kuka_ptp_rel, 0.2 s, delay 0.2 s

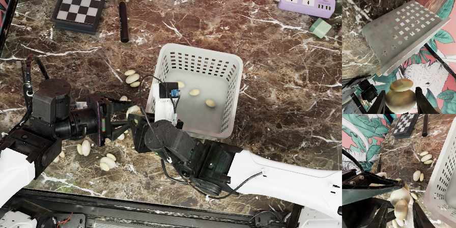R joints 66 86 50 4 20 54, 228 66 169, 64 58 -50, 24 -77 -59, 34. L joints -20 65 31 -2 40 -109, 243 88 158, 32 -84 -44, 77 -4 64, 40. Camera -10 -7 883, 33 0 -94, -1 -100 -1

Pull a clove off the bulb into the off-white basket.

R: PTP_REL {A1 0.05, A2 0.06, A3 -0.13, A4 0.13, A5 0.20, A6 0.17}
R: GRIP(0.0)
L: PTP_REL {A1 0.12, A2 -0.05, A3 0.01, A4 -0.03, A5 -0.03, A6 0.00}
L: GRIP(0.0)
